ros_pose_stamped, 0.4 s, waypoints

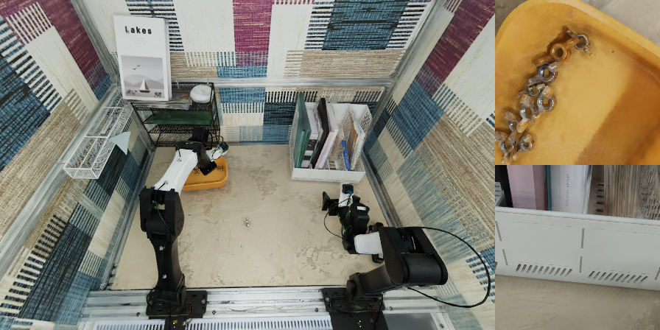R 368 -316 98, 97 -2 -26, -1 -100 4, 89. L 496 223 140, 42 -9 -90, -75 -59 -29, 22. Camera -104 64 904, 62 -1 -79, -2 -100 0
right_pose: {position: {x: 0.3680, y: -0.3161, z: 0.0979}, orientation: {x: 0.793, y: 0.009, z: 0.609, w: 0.017}}
right_gripper: {position: 0.0892}
left_pose: {position: {x: 0.4963, y: 0.2228, z: 0.1398}, orientation: {x: -0.867, y: 0.447, z: -0.215, w: 0.057}}
left_gripper: {position: 0.0225}

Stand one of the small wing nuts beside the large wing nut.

right_pose: {position: {x: 0.3681, y: -0.3161, z: 0.0981}, orientation: {x: 0.793, y: 0.009, z: 0.609, w: 0.017}}
left_pose: {position: {x: 0.5471, y: 0.2881, z: 0.1468}, orientation: {x: -0.773, y: 0.570, z: -0.252, w: 0.115}}
left_gripper: {position: 0.0239}
